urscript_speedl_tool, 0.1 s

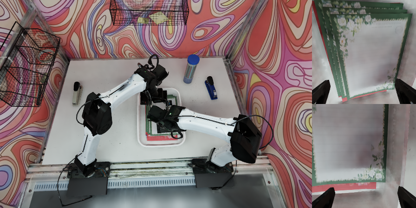R 85 795 315, 11 94 31, 99 -13 5, 90. L 7 782 444, 20 98 4, 98 -20 1, 91. Camera 900, 1 87 49, 100 -1 0

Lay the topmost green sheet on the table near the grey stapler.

speedl(in_tool([0.005, 0.006, -0.007, -0.02, 0.03, 0.04]), a=5) # right
rq_move(0) # right
speedl(in_tool([0.004, 0.022, 0.008, -0.03, -0.01, 0.02]), a=5) # left
rq_move(0) # left
